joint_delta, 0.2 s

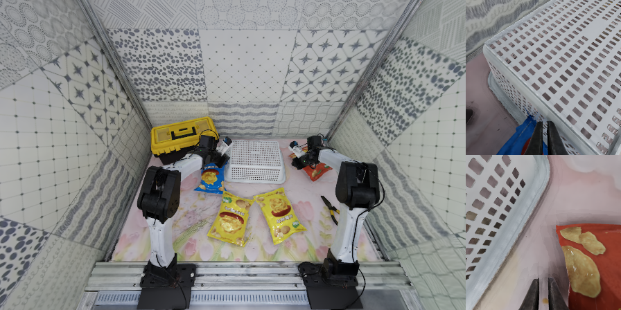R joints -5 127 93 -31 -15 -29, 519 -295 25, 41 23 -88, 48 -88 -1, 9. L joints -17 119 85 -12 24 24, 506 90 100, 49 -58 -66, -76 -65 0, 8. Camera -41 61 799, 63 0 -78, 0 -100 0

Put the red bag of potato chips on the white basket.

R486519539472484484499 L500500500500500500501
